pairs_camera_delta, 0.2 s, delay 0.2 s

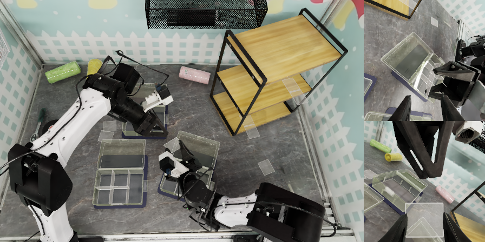R -22 87 763, -36 -80 48, 82 -52 -26, 47. L -63 27 741, 70 48 53, 33 43 -84, 40. Camera 863, 4 -47 -88

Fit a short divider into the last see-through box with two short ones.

R: position x=-3 y=-7 z=-12 rotation rx=+1.2 ry=-2.5 rz=+1.4 grip=-4 | L: position x=+0 y=+0 z=+0 rotation rx=+0.1 ry=+0.0 rz=+0.0 grip=-1
